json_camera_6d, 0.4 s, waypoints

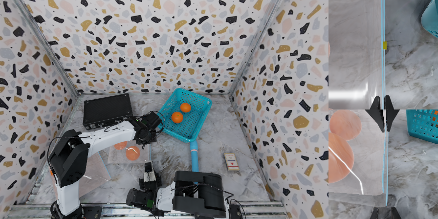R -72 294 747, -11 -51 85, 99 -10 7, 13. L -85 163 807, 6 34 94, 99 -11 -2, 3. Camera 792, 2 -64 -77
{"right": {"position": [-0.072, 0.294, 0.747], "rotation": [-0.046, -0.857, -0.514, 0.993, -0.097, 0.072], "gripper": 0.013}, "left": {"position": [-0.085, 0.163, 0.807], "rotation": [-0.096, -0.932, 0.349, 0.994, -0.111, -0.023], "gripper": 0.003}}

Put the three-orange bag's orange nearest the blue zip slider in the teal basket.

{"right": {"position": [-0.083, 0.264, 0.732], "rotation": [-0.282, -0.865, -0.415, 0.852, -0.425, 0.305], "gripper": 0.050}, "left": {"position": [-0.115, 0.101, 0.736], "rotation": [-0.240, -0.890, 0.387, 0.838, -0.392, -0.380], "gripper": 0.000}}
